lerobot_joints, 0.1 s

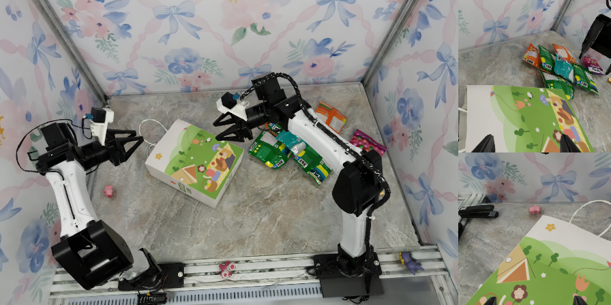R joints 30 115 107 -37 -60 -35, 357 68 278, -12 93 -35, 99 10 -8, 52. L joints 28 83 76 -58 73 42, 334 304 303, 57 -78 -27, -69 -63 36, 45. Camera -103 46 970, 49 0 -87, -5 -100 -2
{"right_j1.pos": 29.9, "right_j2.pos": 115.0, "right_j3.pos": 107.4, "right_j4.pos": -36.8, "right_j5.pos": -59.5, "right_j6.pos": -35.3, "right_grip.pos": 56, "left_j1.pos": 28.4, "left_j2.pos": 83.1, "left_j3.pos": 76.1, "left_j4.pos": -57.6, "left_j5.pos": 72.8, "left_j6.pos": 42.0, "left_grip.pos": 48}

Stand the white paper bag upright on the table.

{"right_j1.pos": 30.6, "right_j2.pos": 102.4, "right_j3.pos": 93.2, "right_j4.pos": -39.6, "right_j5.pos": -36.2, "right_j6.pos": -36.7, "right_grip.pos": 56, "left_j1.pos": 30.0, "left_j2.pos": 84.3, "left_j3.pos": 65.7, "left_j4.pos": -27.4, "left_j5.pos": 69.3, "left_j6.pos": 6.7, "left_grip.pos": 48}
